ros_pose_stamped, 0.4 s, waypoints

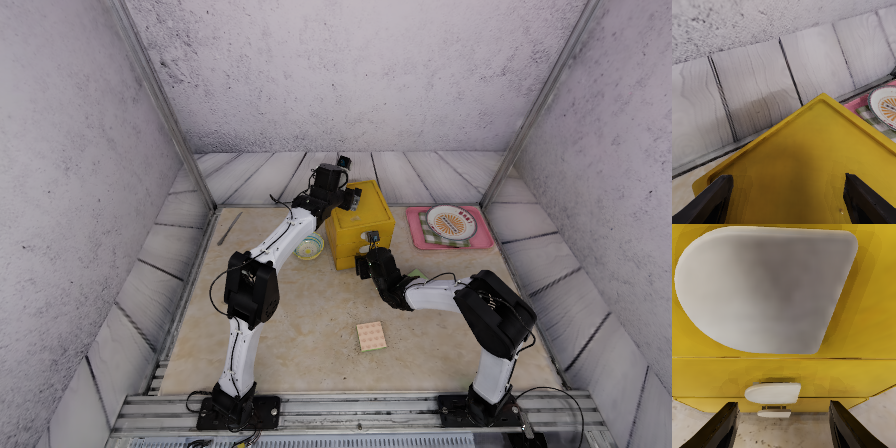R 425 -50 110, 88 17 -44, 21 -98 3, 63. L 570 21 262, 80 -40 -45, -45 -90 0, 78. Camera -124 61 884, 66 -1 -75, -1 -100 0
right_pose: {position: {x: 0.4252, y: -0.0504, z: 0.1101}, orientation: {x: -0.843, y: -0.096, z: -0.528, w: 0.043}}
right_gripper: {position: 0.0633}
left_pose: {position: {x: 0.5700, y: 0.0210, z: 0.2615}, orientation: {x: 0.829, y: -0.196, z: 0.511, w: 0.118}}
left_gripper: {position: 0.0782}

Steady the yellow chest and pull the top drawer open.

right_pose: {position: {x: 0.4003, y: -0.0523, z: 0.1214}, orientation: {x: -0.872, y: -0.107, z: -0.476, w: 0.049}}
right_gripper: {position: 0.0623}
left_pose: {position: {x: 0.5689, y: 0.0210, z: 0.2658}, orientation: {x: 0.828, y: -0.195, z: 0.513, w: 0.119}}
left_gripper: {position: 0.0773}
